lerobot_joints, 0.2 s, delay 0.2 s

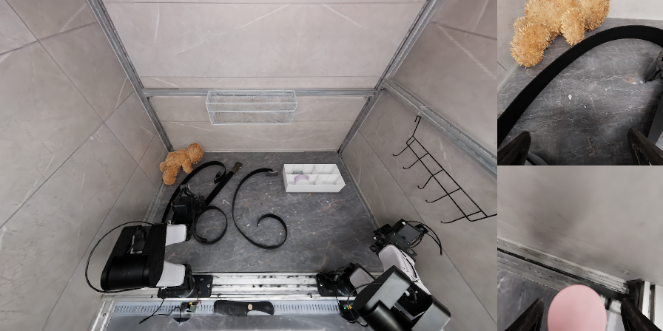R joints -50 57 17 -3 16 13, 140 -549 81, 23 -72 -65, -95 -32 3, 75. L joints 4 86 17 39 -10 -2, 352 356 63, 83 23 -51, 24 -97 -5, 94. Camera -50 66 798, 65 -1 -76, -1 -100 0
{"right_j1.pos": -50.0, "right_j2.pos": 56.8, "right_j3.pos": 16.7, "right_j4.pos": -2.6, "right_j5.pos": 16.4, "right_j6.pos": 12.8, "right_grip.pos": 79, "left_j1.pos": 3.8, "left_j2.pos": 86.2, "left_j3.pos": 16.5, "left_j4.pos": 38.5, "left_j5.pos": -10.3, "left_j6.pos": -2.4, "left_grip.pos": 100}

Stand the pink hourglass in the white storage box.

{"right_j1.pos": -50.2, "right_j2.pos": 56.4, "right_j3.pos": 17.3, "right_j4.pos": -1.7, "right_j5.pos": 15.0, "right_j6.pos": 12.6, "right_grip.pos": 80, "left_j1.pos": 3.8, "left_j2.pos": 86.2, "left_j3.pos": 16.5, "left_j4.pos": 38.5, "left_j5.pos": -10.3, "left_j6.pos": -2.4, "left_grip.pos": 100}
